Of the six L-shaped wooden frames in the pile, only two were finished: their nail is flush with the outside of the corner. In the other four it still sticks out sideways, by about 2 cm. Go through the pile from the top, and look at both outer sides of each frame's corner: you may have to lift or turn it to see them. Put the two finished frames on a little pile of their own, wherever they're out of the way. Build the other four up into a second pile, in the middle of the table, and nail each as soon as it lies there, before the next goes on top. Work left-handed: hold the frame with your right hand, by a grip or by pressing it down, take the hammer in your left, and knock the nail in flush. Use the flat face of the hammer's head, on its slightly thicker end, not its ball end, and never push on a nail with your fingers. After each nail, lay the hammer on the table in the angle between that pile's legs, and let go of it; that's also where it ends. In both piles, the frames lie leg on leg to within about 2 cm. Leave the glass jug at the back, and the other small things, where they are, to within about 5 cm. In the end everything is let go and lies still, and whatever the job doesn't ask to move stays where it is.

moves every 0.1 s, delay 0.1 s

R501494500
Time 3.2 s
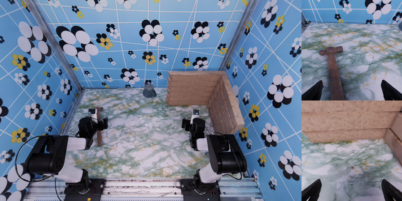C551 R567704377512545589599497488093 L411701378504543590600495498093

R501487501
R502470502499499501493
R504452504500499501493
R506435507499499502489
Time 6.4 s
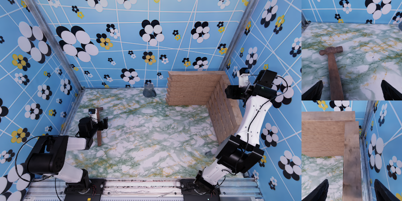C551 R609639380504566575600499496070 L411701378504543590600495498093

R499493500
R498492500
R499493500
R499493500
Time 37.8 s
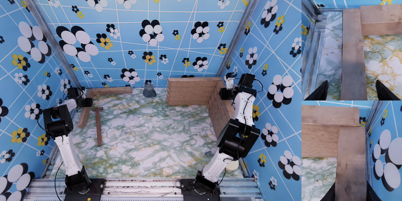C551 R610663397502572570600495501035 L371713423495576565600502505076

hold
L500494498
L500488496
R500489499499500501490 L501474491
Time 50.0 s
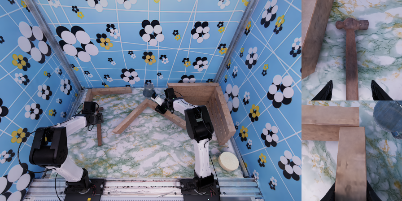C551 R509710404450577539559498580035 L403709379484584552596501528061

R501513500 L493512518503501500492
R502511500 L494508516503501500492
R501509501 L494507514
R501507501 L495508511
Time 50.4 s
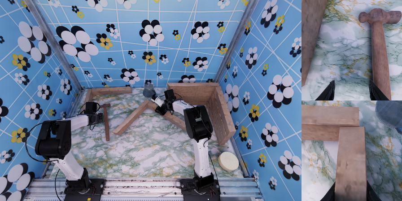C551 R509714404450578538559498580035 L402714384485584552596501527054

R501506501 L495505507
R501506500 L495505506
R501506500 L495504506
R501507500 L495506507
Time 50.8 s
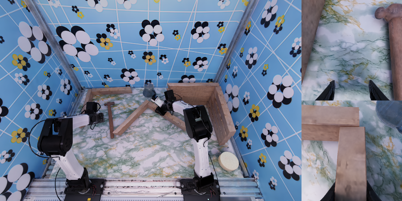C551 R509714404450577539559498580035 L401717386485583553596500527054

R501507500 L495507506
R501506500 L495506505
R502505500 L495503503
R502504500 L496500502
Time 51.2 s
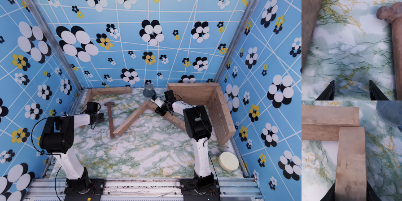C551 R509715404450577539559498580035 L401719388485583553596500527054

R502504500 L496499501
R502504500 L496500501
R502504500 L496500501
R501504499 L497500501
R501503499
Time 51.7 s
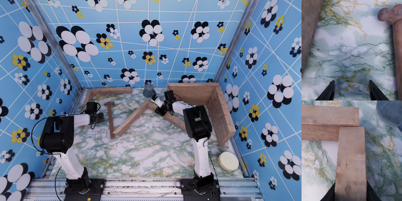C551 R509715404450577539559498580035 L400719388485583554596500527054

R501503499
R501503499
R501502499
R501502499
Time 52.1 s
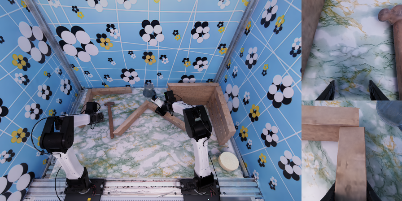C551 R509716404450577539560498580035 L400719388485583554596500527054

R501501500
R501501499
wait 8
L500494499
L500487499
L505476500500500500510
L510465499500500500510
L525458500501500500508
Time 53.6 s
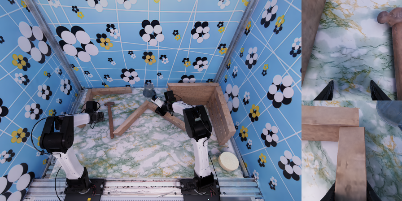C551 R509716404450577539560498580035 L400717389485583553596501527060

L538457500
L540471498499500500500
L531484494
L518492491497496501500
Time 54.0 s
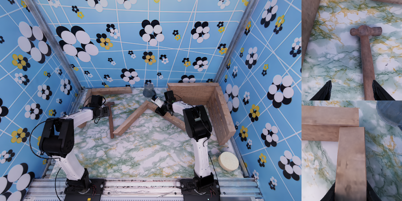C551 R509716404450577539560498580035 L413706392488582556598499522065

L511494492498495501500
L509495494499496501500
L509495495499497501500
L508495496499497502500
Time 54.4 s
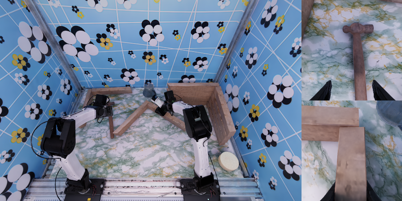C551 R509716404450577539560498580035 L417705392488583555597499523065

L507496497499497502500
L507497497499497502500
L507499496499498501500
L505501495498498501500
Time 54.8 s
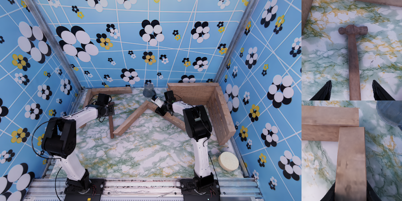C551 R509716404450577539560498580035 L420703392488582556597499523065

L502502495498498501500
L500502495498497502500
L500502495498498502500
L500502495498498502500
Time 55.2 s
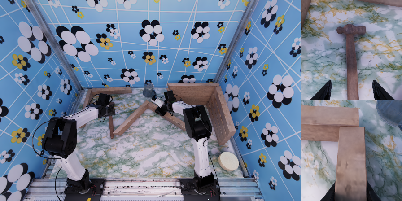C551 R509716404450577539560498580035 L421703392488582556597499523065

L499501495498498502500
L499501496
L499501497
hold
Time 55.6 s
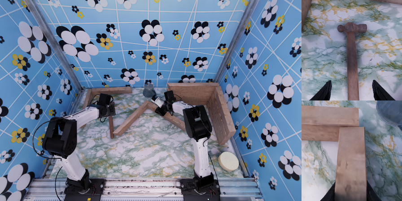C551 R509716404450577539560498580035 L421703391486583554597501525065

hold
hold
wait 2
L499507506
L498514511
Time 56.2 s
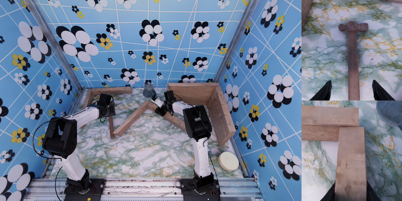C551 R509716404450577539560498580035 L421704391485583554597501525065

L497522517
L498523520
L497516520503501499500
L496510520504501498490
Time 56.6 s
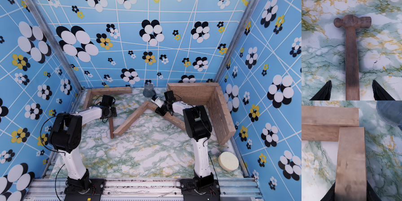C551 R509716404450577539560498580035 L421712393484585550597503526065

L497506519505501498490
L498506517504502498494
L499507514503502499500
L500504511503502499500
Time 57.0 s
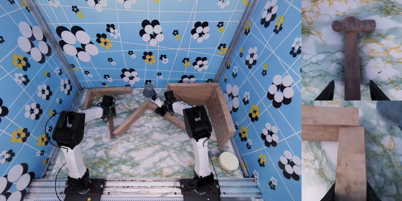C551 R509716404450577539560498580035 L420716397484584552596502527056

L499503510503502499495
L499503510503502499495
L498504511502502499500
L498506511502502499500
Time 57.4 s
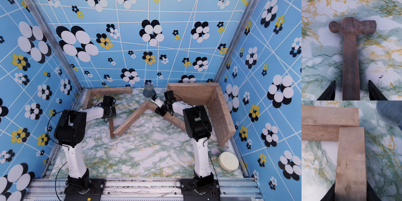C551 R509716404450577539560498580035 L420718399484584552596502527052

L498503509502502499500
L499501507502502498500
L499498506502502498500
L500498506502502498500
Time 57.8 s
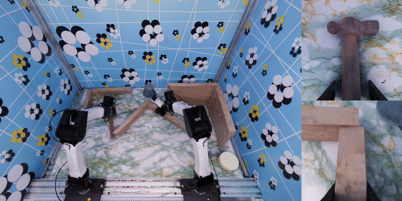C551 R509716404450577539560498580035 L419719400483584552596502527051

L500498505502502499500
L500499505502503499500
L500499504
L500500502
hold
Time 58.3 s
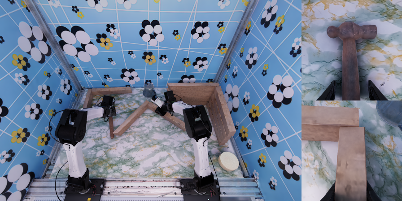C551 R509716404450577539560498580035 L419719401485583554597501525051

hold
L500502498
L500502498
L500502498
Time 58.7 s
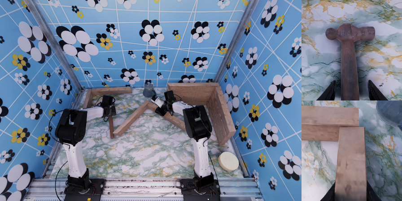C551 R509716404450577539560498580035 L419718402486583555597500524051

L500502498
L499502498
L500502498
L499502498
L499502498
L500502498
L499502498
L500502498
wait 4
L500500500499499500460
L500500500499499500460
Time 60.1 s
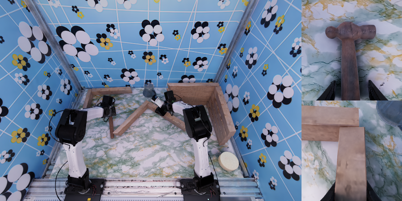C551 R509716404450577539560498580035 L419719401486583554597501524042

L500499500500499500468
L501499500500500499475
L500499500500500499475
L500499500500500499475
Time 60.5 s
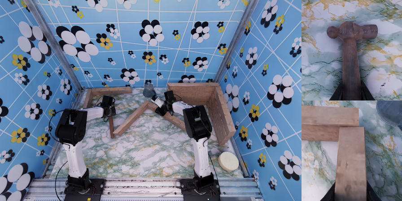C551 R509716404450577539560498580035 L419719401485583554597501525027

L502493501500504499490
L502487501500507499490
L504475502500514499490
L506462503500520499490
L509457504501521499490
L512453506503520499490
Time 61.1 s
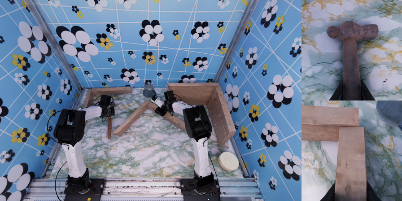C551 R509716404450577539560498580035 L418718400490585551599502516027

L511456511507515499490
L508458515509510499490
L506459518512506499490
L504459519512504498490
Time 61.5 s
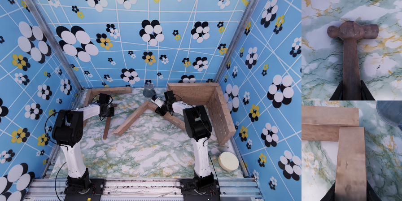C551 R509716404450577539560498580035 L420717398497589546600502504026

L504460519513503498490
L504460519513503498490
L503462519513502499490
L501468518511500499490
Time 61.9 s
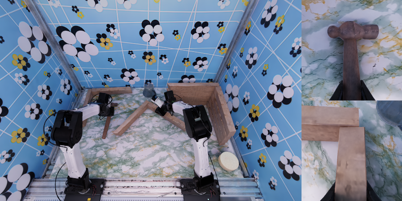C551 R509716404450577539560498580035 L421713398499588548600501501026

L500480514508500499490
L499492509505499500490
L499501503
L499503500
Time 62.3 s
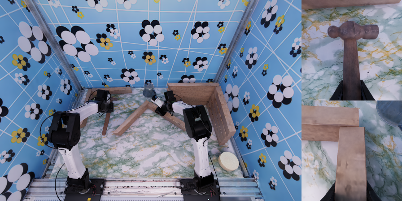C551 R509716404450577539560498580035 L422706402500583555600500500026

L499504500
L498504499
L498504499
L498505498
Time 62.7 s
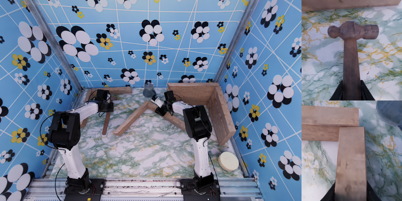C551 R509716404450577539560498580035 L422706403500583556600500500026

L499505498
L499505498
L499505497
L500505497
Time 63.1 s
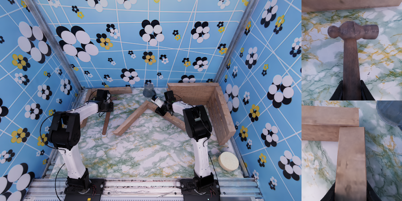C551 R509716404450577539560498580035 L421705403499583556600500501026

L500505498
L500503499
L500502499
L500502499
L500502499
L504502501499502500490
R500500500500500499490 L507503502499504500490
L515503505498509501490
R500501500501500498490 L522504508497513501490
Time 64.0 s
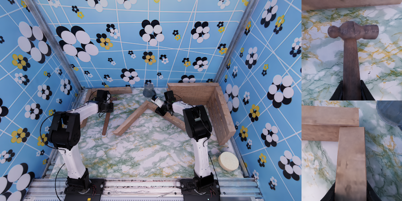C551 R509716404450577539560498580035 L421706403499583556600501500026

L531503513497518501490
L539502515497522501490
L543502514496525501490
L543504513496526502490
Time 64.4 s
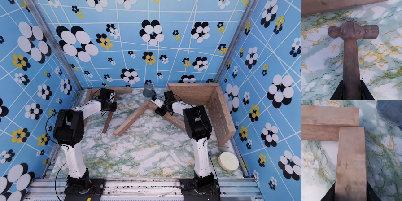C551 R509716404451578540560497580035 L428708407505584554599503487026

L540506510495525502490
L536508506495523502490
L530508503495520501490
L521506500495514500490
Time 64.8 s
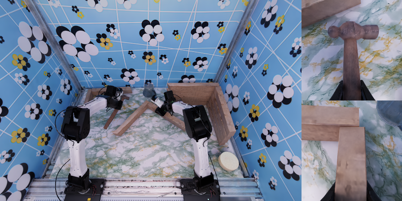C551 R509716404451578540560497580035 L438709412513585551594505467026

L519504500496512500490
L518503500496511500490
L519503501497511499490
L520503500497511499490
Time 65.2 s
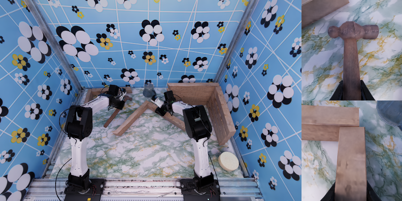C551 R509716404451578540560497580035 L442711413516586548591506459026

L519504499496511499490
L518503499496510499490
L518503500497510498490
L516502498497509498490
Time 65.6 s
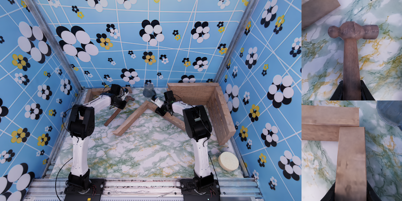C551 R509716404451578540560497580035 L445712414518587546588507453026

L513502497497507498490
L512500496497506498490
L511500496497505498490
L511499497497505498490
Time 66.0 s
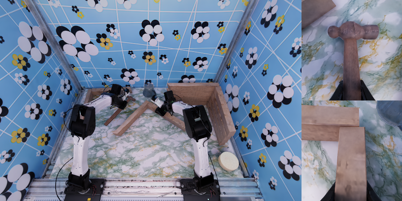C551 R509716404451578540560497580035 L446713414519587545587507451026

L510499497497505497490
L509500497498504498490
L506501496498503498490
L503502497
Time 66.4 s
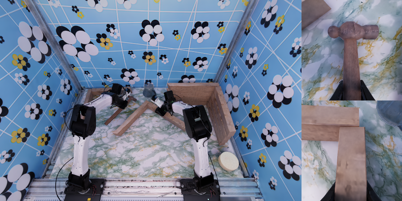C551 R509716404451578540560497580035 L448712414522588543585505448026

hold
hold
L499499502
L499499502
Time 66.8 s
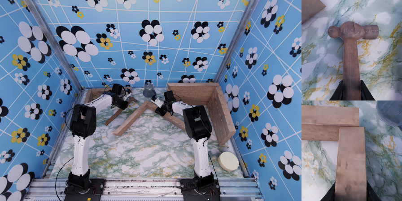C551 R509716404451578540560497580035 L449713413523588541584503446026

L499499501
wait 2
L502500500
L504500499
L509500497500502500490
L512500495
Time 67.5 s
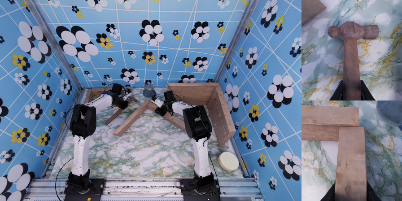C551 R509716404451578540560497580035 L449713413523588542584503446026

L512500495
L512500495500502500490
L509500496
L508500496500502500490
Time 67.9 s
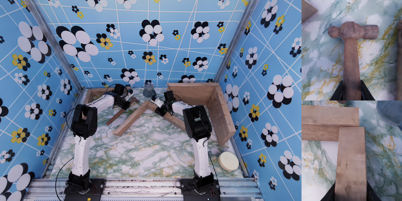C551 R509716404451578540560497580035 L453713412524588541583503444026

L508500496
L508500496
L508500495500502500490
L505500496
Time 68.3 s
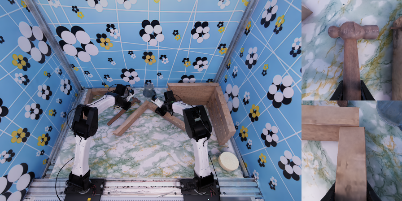C551 R509716404451578540560497580035 L455713411525588540582503442026

L503500497
L501500498
hold
L501500498
L501500498
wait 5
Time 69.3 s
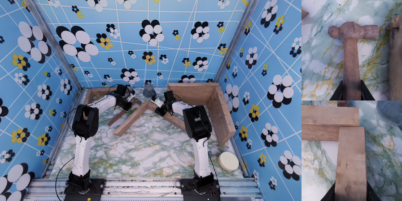C551 R509716404451578540560497580035 L456713411525588540581503442026

L499498500
L500496501
L500496502
L500496502
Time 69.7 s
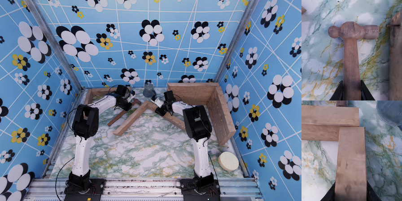C551 R509716404451578540560497580035 L456714410525588539581503441026

L500496502
L500496502
L500496501
L500496501
L500496501
L500497501
L500496501
L500496501
L500497501
L500497501
L496496506501499500490
L492495510501498500490
L487495511501497500490
L483496512501496500490
L484501508499497501490
L489503505
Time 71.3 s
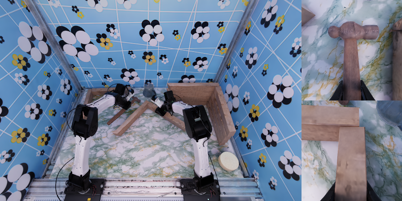C551 R509716404451578540560497580035 L454712413525587542582504443026

L525503491499505501490
L557505478498512501490
L552505479498511501490
L537505484498508500490
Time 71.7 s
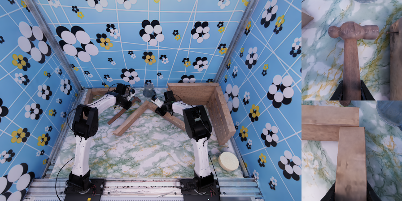C551 R509716404451578540560497580035 L459711411525587542580505440026

L499505499497500499490
L482506505497497498490
L468506510497494498490
L457506514497491499490
